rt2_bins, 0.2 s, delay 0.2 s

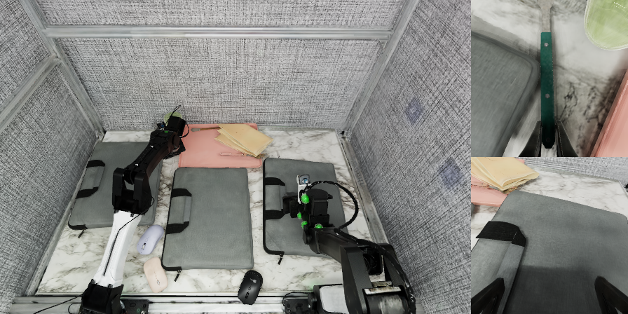R 359 -288 78, 86 3 -51, 9 -99 9, 92. L 619 232 14, 48 29 -83, 50 -87 -1, 12. Camera -116 -54 887, 63 0 -78, 0 -100 0

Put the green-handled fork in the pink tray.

0 117 139 137 128 138 153 0 128 128 128 128 128 128 255
